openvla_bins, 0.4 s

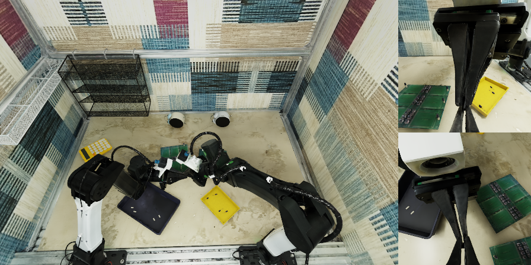R -47 162 832, -72 24 65, 31 -73 61, 4. L -62 177 853, 100 4 -4, -6 76 -64, 3. Camera 884, -1 -63 -77

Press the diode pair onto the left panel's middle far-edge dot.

128 128 128 128 128 128 0 128 128 128 128 128 128 83
